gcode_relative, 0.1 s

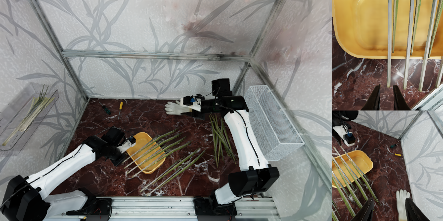R 343 -136 367, 33 79 -52, 89 -7 45, 44. L 210 169 118, 20 -19 -96, -74 -68 -2, 20. Camera -109 -39 895, 64 -2 -77, 0 -100 3

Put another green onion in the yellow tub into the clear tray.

T1 G91 G1 X0.4 Y-0.2 Z-0.1 A0.0 B0.0 C0.0 S44.8
T2 G91 G1 X0.0 Y0.0 Z0.0 A0.0 B0.0 C0.0 S20.8
